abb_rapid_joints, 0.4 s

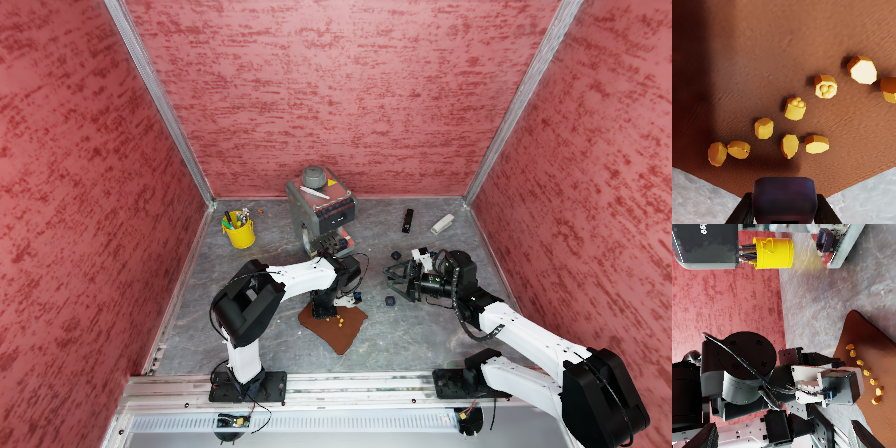R joints 21 60 25 12 -46 71, 234 -86 190, 34 89 -29, -7 -29 -95, 65. L joints -47 103 65 -61 -7 32, 199 119 43, -1 20 -98, -99 -16 -2, 30. Camera -139 79 870, 64 -2 -77, -2 -100 1
T_ROB_R: MoveAbsJ [20.9,60.0,24.9,11.8,-45.9,71.2], vmax, fine, tool0;
T_ROB_R: g_MoveTo 64.9;
T_ROB_L: MoveAbsJ [-46.8,103.1,64.9,-60.6,-6.8,32.5], vmax, fine, tool0;
T_ROB_L: g_MoveTo 29.8;

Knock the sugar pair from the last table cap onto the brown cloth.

T_ROB_R: g_MoveTo 65.7;
T_ROB_L: MoveAbsJ [-47.0,103.9,65.0,-63.9,-7.7,31.7], vmax, fine, tool0;
T_ROB_L: g_MoveTo 19.2;
